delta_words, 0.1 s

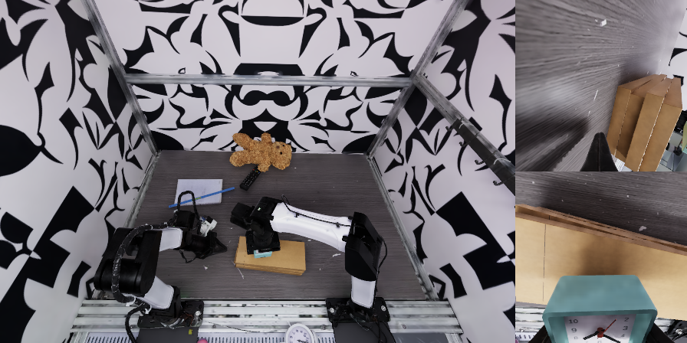R 37 777 296, 3 100 -1, 99 -2 14, 60. L -105 863 329, 79 61 7, 60 -79 7, 0. Camera 885, 2 77 64, 100 -3 0

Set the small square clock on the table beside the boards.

R left 4 up 6 tipleft 1 close 7 L right 8 up 3 near 1 tipaway 2 cw 1 tipright 1
